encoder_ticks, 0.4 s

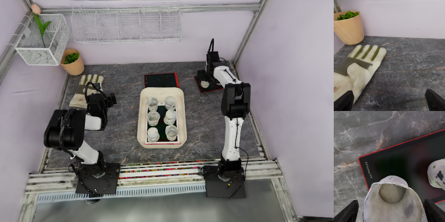R joints 6 132 109 -39 4 7, 555 -259 70, 46 -3 -89, -5 -100 1, 92. L joints 0 90 22 50 -15 -1, 390 342 111, 91 24 -32, 24 -97 -4, 92. Camera -171 -7 916, 50 -1 -87, 2 -100 2
2115,3547,3285,1602,2094,2126,92,2045,3069,2294,2613,1877,2032,92

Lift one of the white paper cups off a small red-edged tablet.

2113,3546,3291,1607,2091,2125,92,2045,3069,2294,2613,1877,2032,92
